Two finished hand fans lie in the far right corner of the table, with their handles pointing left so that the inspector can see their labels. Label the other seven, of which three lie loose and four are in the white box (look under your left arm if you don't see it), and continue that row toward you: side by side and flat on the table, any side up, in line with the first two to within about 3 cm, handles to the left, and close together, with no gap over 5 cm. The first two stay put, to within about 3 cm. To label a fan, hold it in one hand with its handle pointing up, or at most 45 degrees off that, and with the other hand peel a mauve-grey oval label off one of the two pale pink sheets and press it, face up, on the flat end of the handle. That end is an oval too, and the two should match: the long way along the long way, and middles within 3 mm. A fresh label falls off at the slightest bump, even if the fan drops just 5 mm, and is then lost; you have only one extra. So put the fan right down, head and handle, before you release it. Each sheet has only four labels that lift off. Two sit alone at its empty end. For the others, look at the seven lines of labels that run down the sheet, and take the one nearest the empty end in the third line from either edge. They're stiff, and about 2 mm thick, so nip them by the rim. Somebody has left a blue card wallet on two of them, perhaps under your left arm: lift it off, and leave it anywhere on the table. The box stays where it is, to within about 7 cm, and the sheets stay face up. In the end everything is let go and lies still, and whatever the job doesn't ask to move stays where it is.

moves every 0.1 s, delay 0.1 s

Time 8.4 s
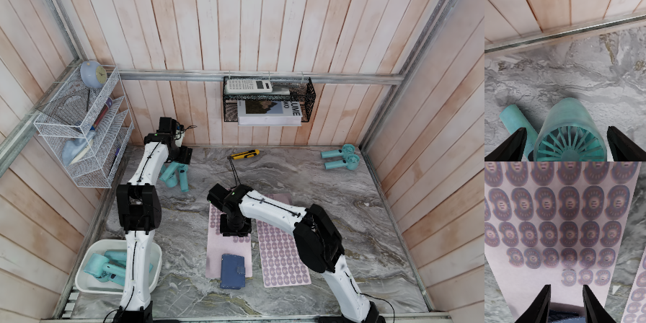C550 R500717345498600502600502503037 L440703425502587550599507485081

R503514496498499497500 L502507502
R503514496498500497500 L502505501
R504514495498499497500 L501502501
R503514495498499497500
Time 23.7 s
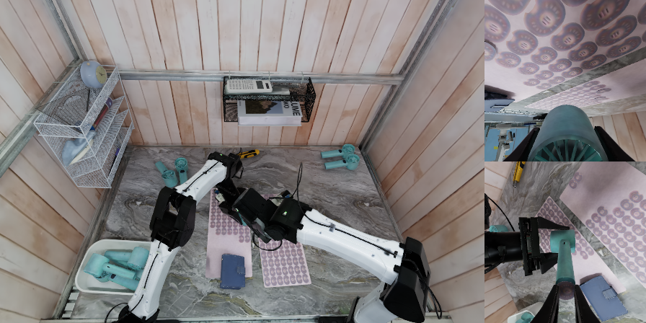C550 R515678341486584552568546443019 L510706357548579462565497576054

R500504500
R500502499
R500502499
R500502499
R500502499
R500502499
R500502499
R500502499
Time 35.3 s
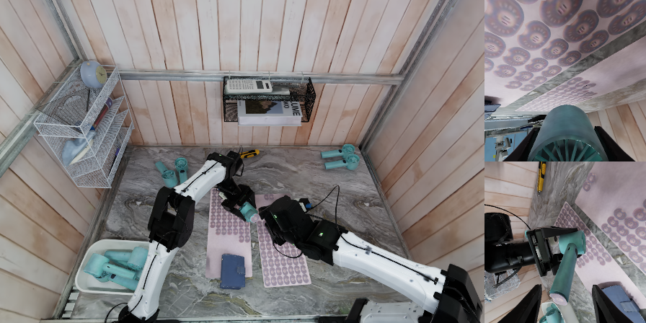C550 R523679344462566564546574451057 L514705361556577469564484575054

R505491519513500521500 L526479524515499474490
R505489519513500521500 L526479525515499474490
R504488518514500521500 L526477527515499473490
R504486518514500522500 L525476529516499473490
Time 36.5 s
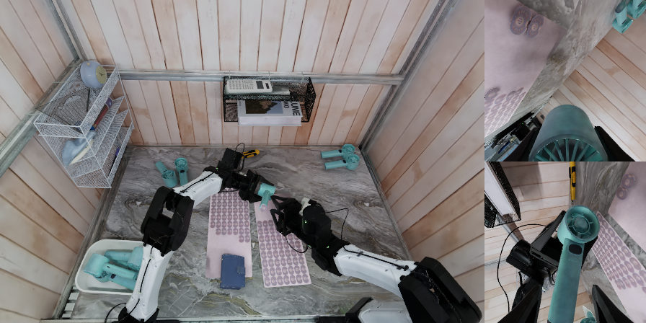C550 R530683359445529578504595468057 L532694379590542496536430561054

R503493502506500508500 L508483510509502486490
R503492502506500507500 L507486508509502488490
R505494502505500506500 L507490508508502488490
R505496502504500506500 L507494507508502489490
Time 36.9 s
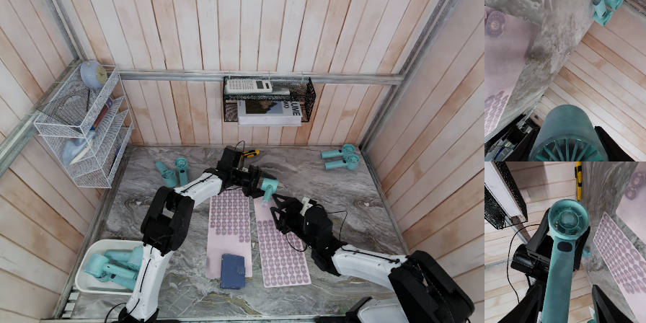C550 R531683360444523579498596471057 L534689382594533499528422557054

R505496502504500506500 L507496507507502489490
R505497502504500506500 L507500507507502490490
R505497500504500505500 L504505505505502493490
R504496499504500504500 L502511503503502495490
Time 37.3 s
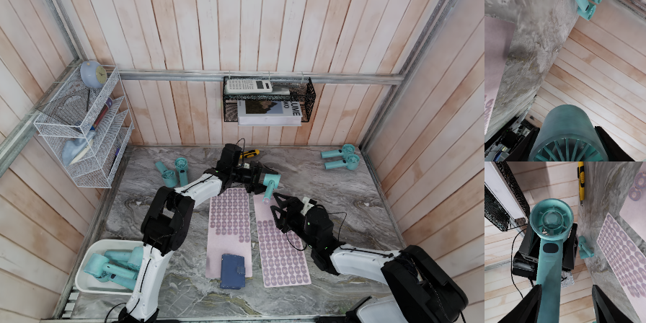C550 R532683362443519580494596473057 L536684384597526501521417552054

R503494498503499503500 L500514502502502497490
R503495498503499502500 L500515501501502497490
R503496498 L500516501501502498490
R504496498 L500516501501502498490
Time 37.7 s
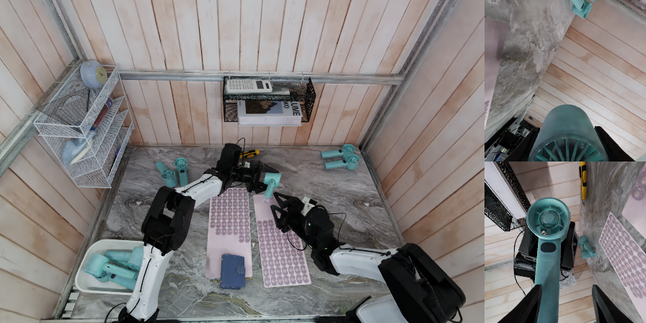C550 R532683362443517580492596474057 L536684385597524501520416551054

R503498498 L500515500
R502498498 L500508500
R500497499 L500499501502501498490
R500497499 L501493502503500498490
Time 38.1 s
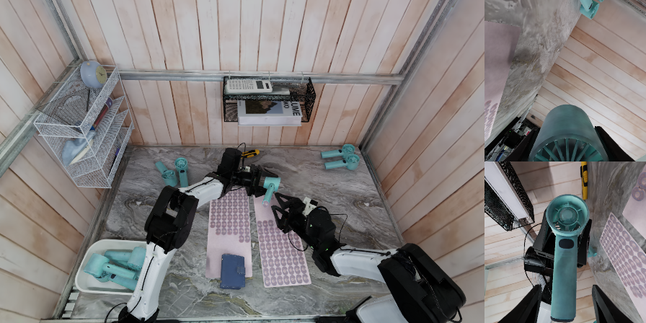C550 R532683361442516580491596475057 L536689384597523499520417552054

R500498500 L500493502
R500498500 L500496501
L499497501
L499498501
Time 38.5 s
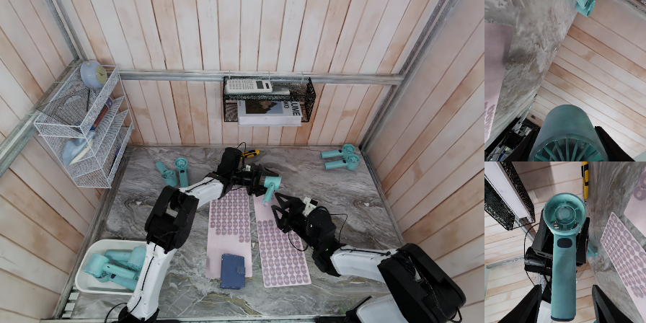C550 R532682361442515580491596475057 L537688384598522500519415550054

hold
hold
hold
hold
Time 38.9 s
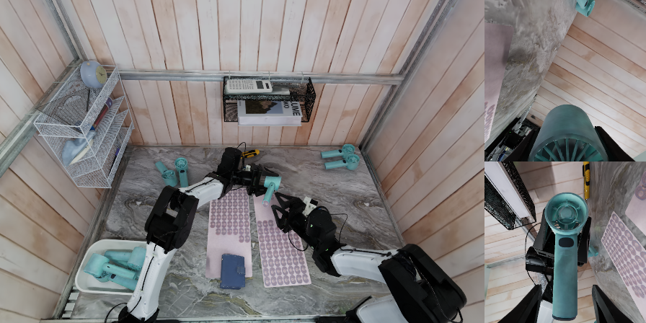C550 R532682361442515580491597476057 L537688384598522500519415550054

hold
hold
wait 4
L500498500
L500498500
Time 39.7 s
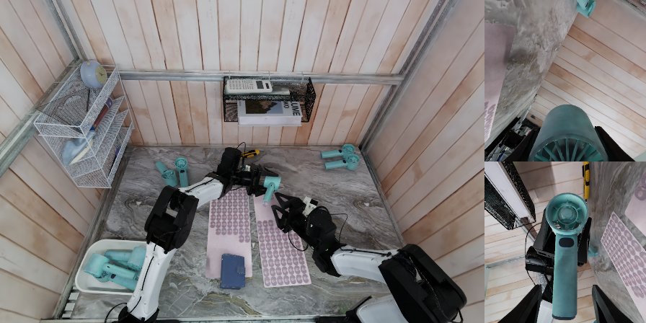C550 R532682361442515580491597476057 L537688384598522500519416550054

L500498500
L500498500
R497499506499501501500 L500498500
R495499511497501501500 L500497500
R492500515497501501500 L500498500
R490504516496501501500 L500498500
R493511511495501501500 L500498500
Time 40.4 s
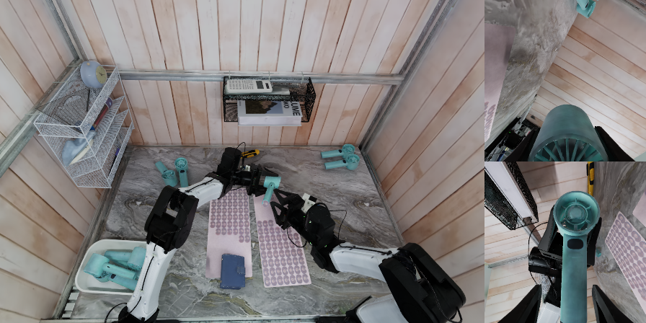C550 R531680364442514580491597476057 L536688384597522500519416550054

R494512509495501500500 L500498500
R495509509497501500500 L500498500
R494507511 L500498500
R494507511 L500498500
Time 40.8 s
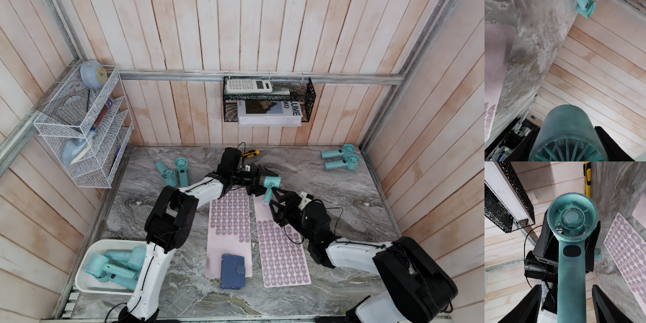C550 R529681366442516580491596474057 L536688384597522500519416550054

R494507511 L500498499
R494505511 L500498500
R495504510 L500498499
R496503507
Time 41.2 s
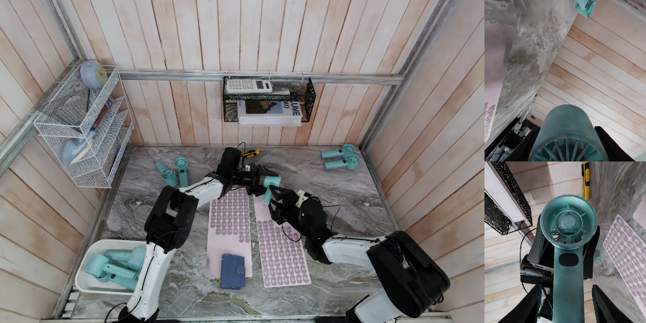C550 R528683369443518580492596473057 L536688384598522500519416550054

R497502505
R498502504499501501460
R498502504499501501460
R498502504499501501462
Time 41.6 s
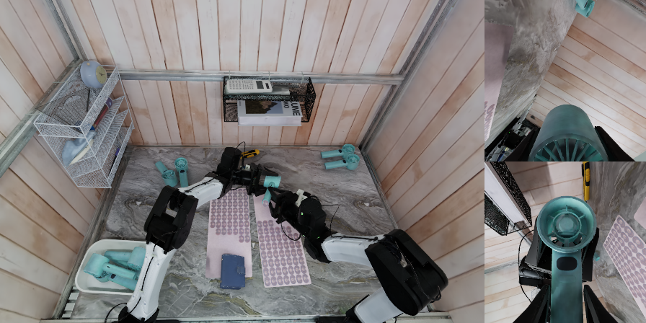C550 R528683369443518580492596473035 L536688384598522500519415550054

R498501504499501502471
R500501503499501501471 L502501499
R501501502499501501471
R502500501
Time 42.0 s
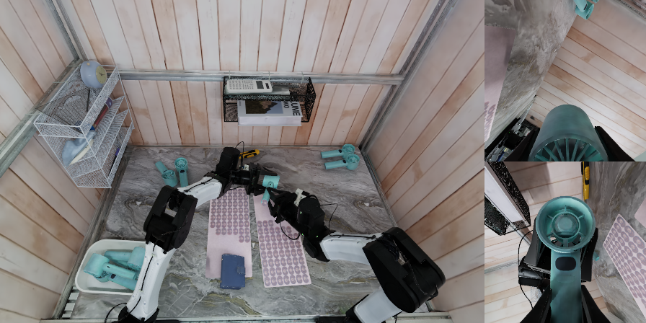C550 R527683370442518579492596472031 L535688385598522501519416550054

R502501501
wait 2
L501499500500500500528
L501500500500500500528
L501500500500500500525
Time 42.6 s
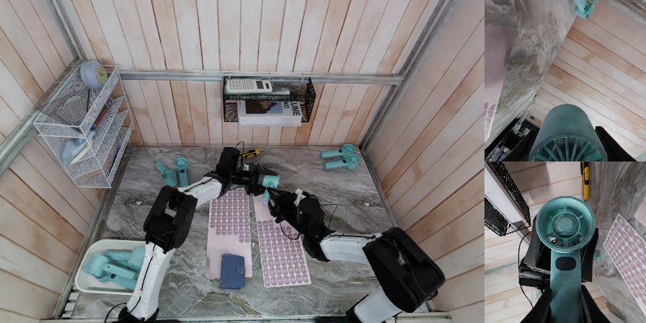C550 R527684370443519580491595471031 L535688385598522501519416550068

R498496499
R498493499503498500490
R498493499504498500490
R498493499503498500490 L490498500499498500500
R497494498503498500490 L479496501499496501500
R498494499503498500490 L465494501498494501500
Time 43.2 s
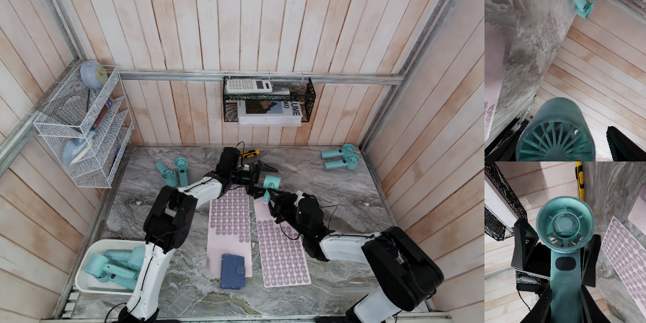C550 R528685370444520580490595469031 L535687384598522501519416550080

R498494499503499500490 L456493502498492502500
R499494499 L451496505497491502500
R504497501500501498490 L450500505500492507500
R511500505498503496490 L452505502502495511500
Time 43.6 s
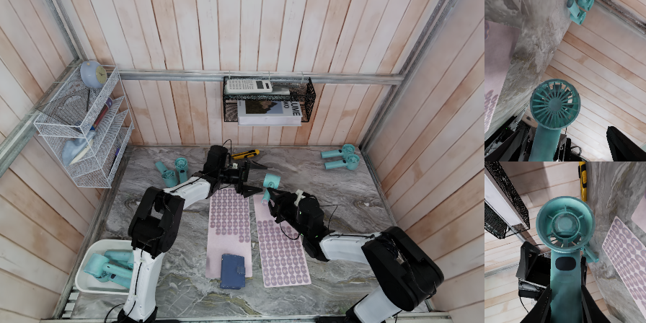C550 R527684371444519580491595471031 L524682384597523508515416552080

R512501505497503495490 L459510499502497513500
R523504511493506491490 L460516496504499517500
R532507515490509487490 L459520496505500521500
R541510518487511483490 L458520497507501524500
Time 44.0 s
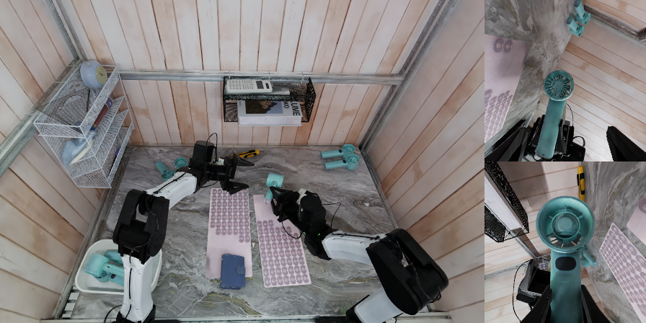C550 R531684372447523581495595469031 L512680385594532513522415547080

R544515518485512481490 L456516497508502525500
R535518511486510484490 L465513495506502520500
R537523509484510483490 L465514493506503521500
R540524509483511481490 L464515493506503522500
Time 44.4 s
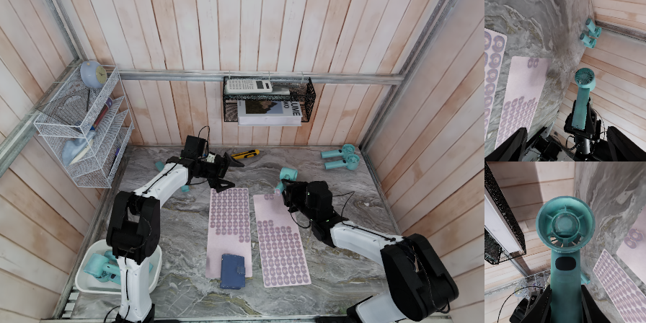C550 R542684379459536584504592462031 L502681386586548517539416538080

R535518508486509484490 L468514495504502518500
R539516511486511483490 L464512497505502519500
R541522510483511481490 L461512498506502520500
R536524507484510484490 L468510498505502518500
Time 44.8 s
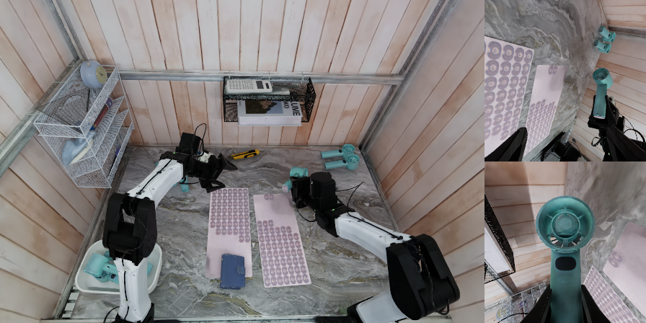C550 R551685384471548583513587453031 L494683386577561520554422531080

R540527508483512482490 L465510500506502519500
R543531506481512481490 L463511502507502520500
R537528505483511483490 L468510502505502517500
R543526506483512482490 L464511504506501519500
